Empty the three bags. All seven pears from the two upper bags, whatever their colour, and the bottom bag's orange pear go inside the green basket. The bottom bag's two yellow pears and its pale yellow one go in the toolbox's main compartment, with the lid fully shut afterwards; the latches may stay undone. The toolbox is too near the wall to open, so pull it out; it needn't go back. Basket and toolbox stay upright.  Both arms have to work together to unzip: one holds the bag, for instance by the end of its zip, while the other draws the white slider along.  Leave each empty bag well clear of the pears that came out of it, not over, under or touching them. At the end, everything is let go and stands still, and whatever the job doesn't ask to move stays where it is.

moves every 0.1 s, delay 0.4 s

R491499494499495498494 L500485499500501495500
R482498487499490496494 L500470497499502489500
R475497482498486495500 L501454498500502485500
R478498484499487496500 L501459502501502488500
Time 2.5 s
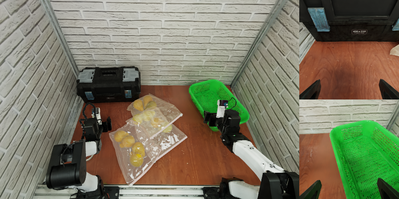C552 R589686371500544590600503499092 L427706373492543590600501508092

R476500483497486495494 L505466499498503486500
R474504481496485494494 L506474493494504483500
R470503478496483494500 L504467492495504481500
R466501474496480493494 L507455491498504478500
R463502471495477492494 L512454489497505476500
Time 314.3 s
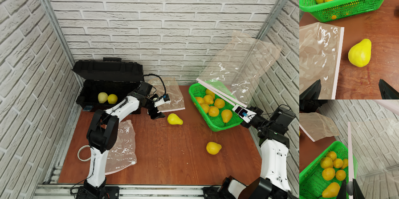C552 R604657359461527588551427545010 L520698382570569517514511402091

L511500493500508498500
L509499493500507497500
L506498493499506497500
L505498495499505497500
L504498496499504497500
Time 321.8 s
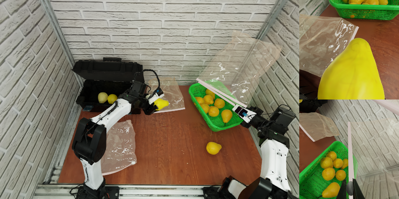C552 R604657359461527588551427545010 L509685380563569537546505411049

L465489512503479499490
L461487513503477499490
L458486515503475499490
L464489513502479499490
L459488513502477499490
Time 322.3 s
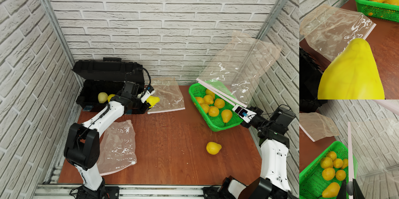C552 R604657359461527588551427545010 L496683382553569549565504424049

L456488512502475499490
L463491509502478499490
L459489509502476499490
L455489510502475499490
L461490509502478500490
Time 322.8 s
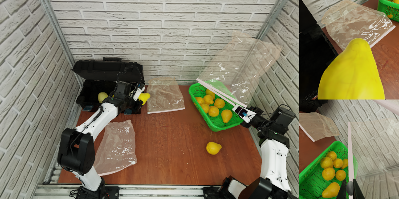C552 R604657359461527588551427545010 L484681385542569559580503440049

L456491508501476500490
L454491507500475500490
L461493505500479500490
L457493507500477500490
L456491509501476500490
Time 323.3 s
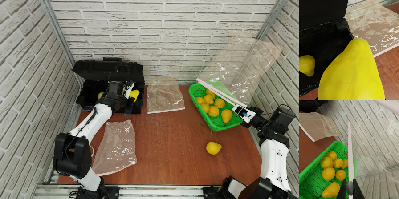C552 R604657359461527588551427545010 L471679387528569567592501460049

L463498521502479500490
L472504533503483500490
L484505532503489501490
L490511537503492501490
L491512540504493501490
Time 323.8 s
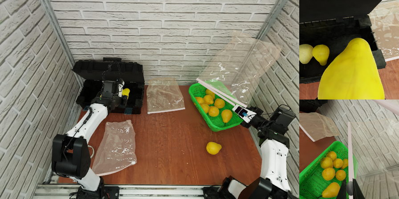C552 R604657359461527588551427545010 L459680389514571569598500481049

L491506541506493501490
L491511540504494501490
L491516538501494501490
L491513535501494501490
L492521531497495502490
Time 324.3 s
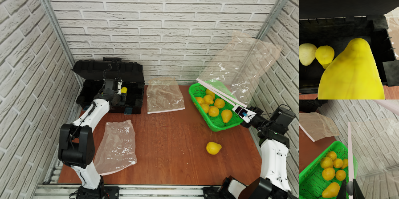C552 R604657359461527588551427545010 L456687398509573568599499488049

L492527527493495502490
L492523522493495502490
L491531517487495502490
L490536512482495503490
L490538513482495503490
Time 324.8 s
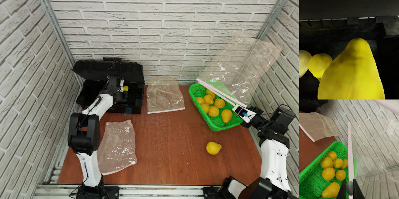C552 R604657359461527588551427545010 L456695409508575566599499489049

L490543507481495503490
L490544500484496503490
L491541501488496502490
L491528499493496502526
L491516501496496502526
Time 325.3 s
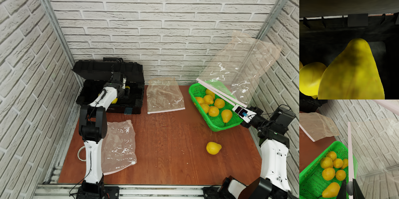C552 R604657359461527588551427545010 L456705418506584555599500490049

L491506503499496502517
L491504504499496502500
L491504503499496502500
L491505503499496502500
L492490496502496501500
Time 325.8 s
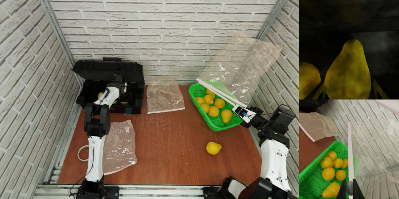C552 R604657359461527588551427545010 L456716418505590544599499490073

L493473489504497501500
L495462486511498501500
L496447489520498500500
L497434493527499499500
L499428497530499499500
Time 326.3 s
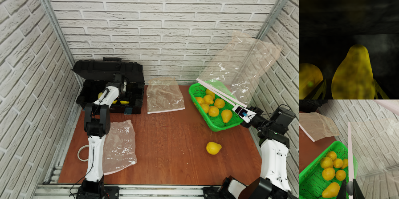C552 R604657359461527588551427545010 L455716418505590544600499491074

L499427493528499499500
L499427487526499499500
L500433475520499500509
L499439465515499500509
L499446457509499500514
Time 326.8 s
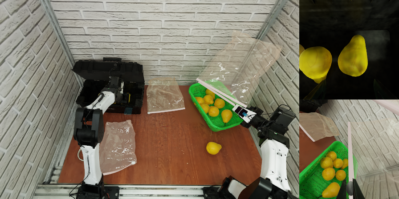C552 R604657359461527588551427545010 L454703409505582557600500492074

L498453452505500500509
L500471464502500501505
L501487477
L502501488
L501506492
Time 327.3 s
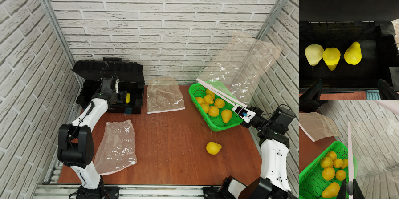C552 R604657359461527588551427545010 L452682397505570571600500494088

L501504494
L501502495
L501500496
L501497498
L500493499
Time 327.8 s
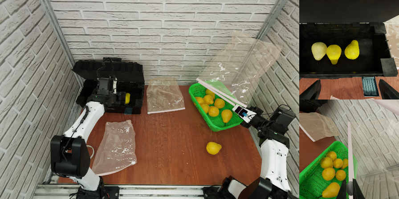C552 R604657359461527588551427545010 L451676391505570572600500494091

L500493500
L500494500
L500497500
hold
hold
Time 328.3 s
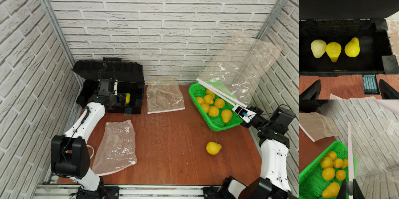C552 R604657359461527588551427545010 L452677390504570571600501494091

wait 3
R489505491497497501490 L493487503503500499477
R477511482494493503490 L486475505506500499477
R468516474491489503490 L481463506508501499487
R460520470490486504490 L477454508510501499475
R457524469488485505490 L478448509511502499476
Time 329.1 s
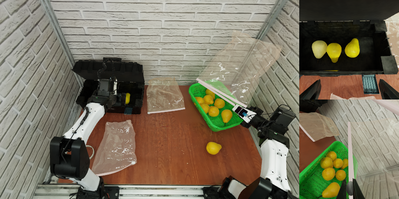C552 R604657359461527588551427545010 L452676389504570571600501494086

R457525468487485506490 L480451507510503500488
R457525467487485506490 L482456507508504500475
R458524466487485506490 L483459508507504500475
R458524465487485506490 L484460509507504500487
R458523465487485506490 L490467520505504500489
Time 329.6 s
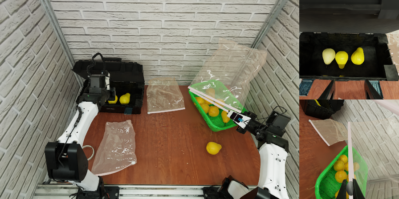C552 R593661351452534581547432557010 L444664392503562578600500497045

R458523465487485507490 L496476531503504501489
R459522465487486507490 L500486540500504501495
R463522467487487506490 L502496544499503500491
R465522468487488506490 L503500544499503500491
R468524470486489506490 L504498544500503500500
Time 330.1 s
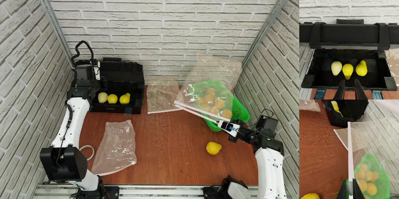C552 R579668341437542566539443573010 L437646396503551586600499497012

R477520477488493505490 L504500532
R481522479487494504490 L504502533502502500500
R482525479487494504490 L505506536503502500500
R479531476485492503490 L506505546505502500500
R484525480488494503490 L505506540505502500500
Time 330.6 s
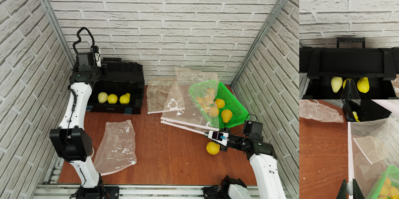C552 R565676330425545548527455585010 L436641414504547588600500496000

R487526483489495502490 L504505540506501500500
R488530484488495502490 L503501542508501499500
R486537480486493502490 L504496550511501499500
R489528484489495502490 L503500540508501499500
R490530485489495502490 L503511527503501500500
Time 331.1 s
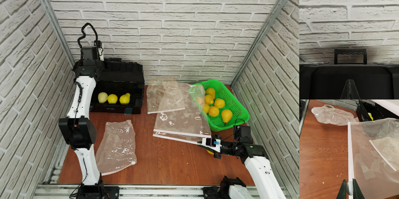C552 R558685322419548534520468593010 L437642427505544590600500495000

R488532484489494502490 L503517517499501500500
R486538480487493503490 L503518514497501500500
R489538484487495503490 L502525512494501500500
R494535491490498503490 L502536508490501500500
R496532496492499503490 L501536504489501500500
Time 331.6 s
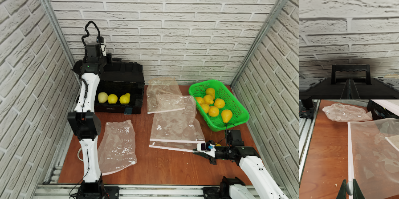C552 R553696317416550521513481597010 L438641439505536593600500495000

R496530497494499503490 L501530503491501500500
R496519497496499503514 L501521504495501500500
R496507498499499503512 L501515503497501500500
R496499498501499503510 L501515504497501500500
R496499495499499503500 L501515503497501500500
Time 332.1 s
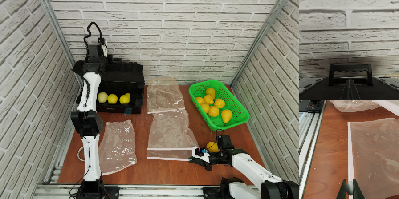C552 R551712312415552509509498600010 L438646442505540592600500494000

R496499493497498503500 L501514503497501500500
R497500491496498503500 L501514503497500500500
R509491491496499503500 L501514503497500500500
R522482491497499502500 L500514503497500500500
R524480494 L501513502497500500500
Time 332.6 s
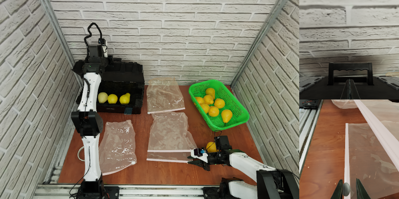C552 R551716314415552510510497599022 L438647442505540591600500494000

R520471492500496501527 L500516493493500501500
R516466485498494501527 L500518484488500501500
R511471485497495502514 L499518483488500501500
R509467487496497501540 L499521474484500501500
R506464485494498501540 L499522466481501501500
